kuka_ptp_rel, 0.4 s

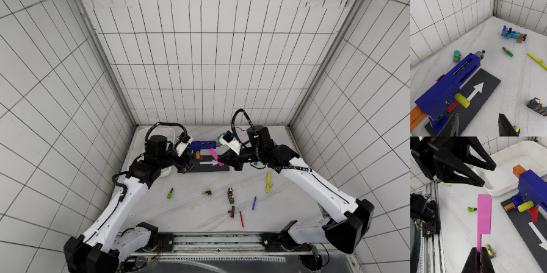R joints 34 79 77 -37 -37 -9, 253 -5 309, 16 85 -51, 92 -32 -24, 3. L joints -19 62 59 -27 24 14, 298 124 293, 59 -66 -47, -75 -66 -2, 35. Camera -120 61 893, 65 0 -76, 0 -100 0

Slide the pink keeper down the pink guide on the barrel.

R: PTP_REL {A1 -0.01, A2 -0.03, A3 0.00, A4 0.22, A5 -0.13, A6 0.18}
R: GRIP(0.0)
L: PTP_REL {A1 -3.69, A2 5.00, A3 13.08, A4 -14.19, A5 -2.11, A6 -14.39}
L: GRIP(34.9)
